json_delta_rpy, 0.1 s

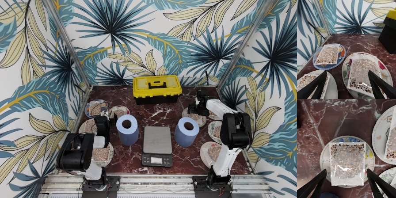R 430 -295 54, 29 -5 -95, -15 -99 0, 94. L 388 329 84, 91 18 -37, 17 -98 -5, 94. Camera -97 54 880, 62 -1 -78, 0 -100 1

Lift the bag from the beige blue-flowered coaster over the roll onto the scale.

{"right": {"position": {"x": -0.3, "y": 0.1, "z": -4.7}}}
